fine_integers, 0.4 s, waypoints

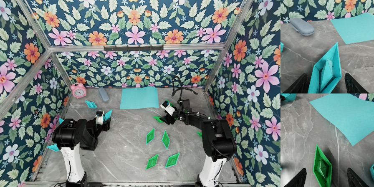R 429 -148 77, 41 67 -62, 83 -55 -4, 68. L 430 263 32, 92 -20 -35, -21 -98 0, 66. Camera -85 -24 910, 65 4 -76, 2 -100 -3
42864,-14764,7743,-22044,-11522,-10370,6758,43003,26281,3172,24673,-2654,17171,6632

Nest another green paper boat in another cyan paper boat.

42228,-13467,7942,-20454,-12484,-10979,6858,43002,26280,3172,24673,-2654,17170,6576
